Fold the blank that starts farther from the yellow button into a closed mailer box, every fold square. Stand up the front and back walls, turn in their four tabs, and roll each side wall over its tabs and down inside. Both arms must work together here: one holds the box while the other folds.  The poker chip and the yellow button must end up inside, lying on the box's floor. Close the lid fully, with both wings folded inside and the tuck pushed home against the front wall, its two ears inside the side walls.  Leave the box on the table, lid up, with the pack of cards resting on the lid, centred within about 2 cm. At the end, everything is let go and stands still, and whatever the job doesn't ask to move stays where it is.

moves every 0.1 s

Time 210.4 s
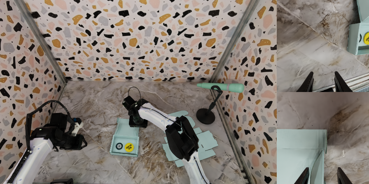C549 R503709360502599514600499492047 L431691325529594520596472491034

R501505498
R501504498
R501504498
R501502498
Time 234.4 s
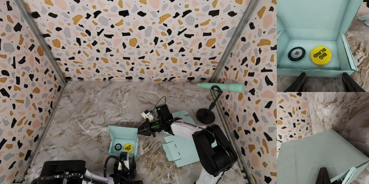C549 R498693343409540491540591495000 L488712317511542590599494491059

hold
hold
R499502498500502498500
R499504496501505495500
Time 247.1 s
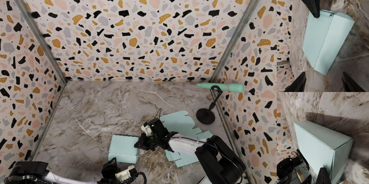C549 R497707329423564503564577495000 L475701305508558581523578442059

R505509496497500497500 L494504509510517524500
R505510496497500497500 L495504509510516523500
R505510496497500497500 L496508508508512516500
R504510495497500497500 L498510508507507509500
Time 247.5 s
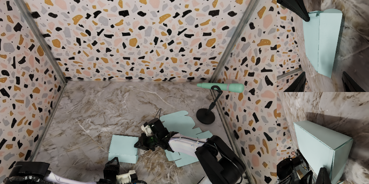C549 R497707329423564503564577495000 L475703306510556583501583444059

R504510495497500497500 L501517509505503503500
R505510496497500497500 L502523510505501500500
R505510496497500497500 L499524513505501503500
R505510496497500497500 L496520515505502505500
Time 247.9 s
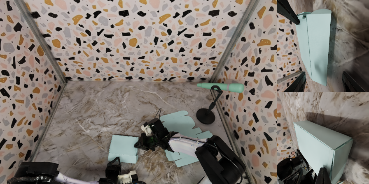C549 R497707329423564503564577495000 L475710308511555583496584445059

R504510495497500497500 L497511519504502504500
R504510495497500497500 L499505522504501502500
R505510496497500497500 L500502523504501501500
R505510496497500497500 L499503521
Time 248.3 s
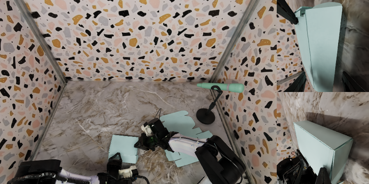C549 R497707329423564503564577495000 L475711314510553584494585447059

R505510496497500497500 L496503516502500501500
R504510495497500497500 L493504511500499501500
R504510495497500497500 L491502504500499502500
R505510496497500497500 L488500500499499503500
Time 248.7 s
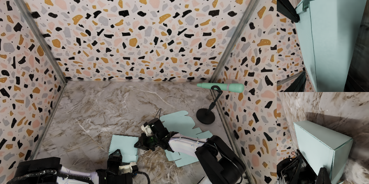C549 R497707329423564503564577495000 L475710319509552585493585449059

R505510496497500497500 L489494497
R505510496497500497500 L490490496
R504510495497500497500 L492487495
R504510495497500497500 L496484495
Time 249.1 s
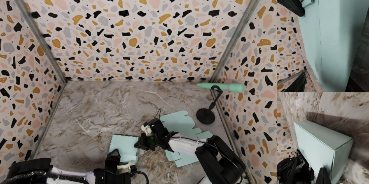C549 R497707329423564503564577495000 L473707318508553585491585448059

R505510496497500497500 L497482497
R505510495497500497500 L498482497
R505509495497500497500 L498483499
R505509495497500497500 L499483500501500500500
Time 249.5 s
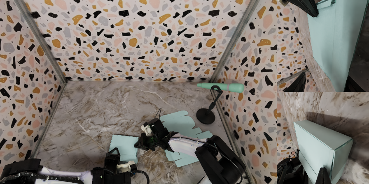C549 R497707329423564503564577495000 L473701318508553584491585447059

R505509495497500497500 L501483503
R505509496497500497500 L502483506501501499500
R505509496497500497500 L505486511
R505509495497500497500 L505488515501501498500
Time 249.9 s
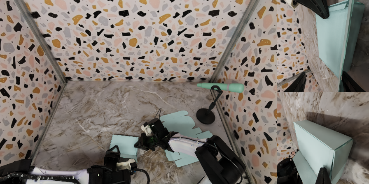C549 R497707329423564503564577495000 L474696319509553585491585448059

R504509495497500497500 L503492514501499498500
R504509495497500497500 L502494511501499497500
R505509495497500497500 L496498499501496497500
R505509495497500497500 L491500490501494496500
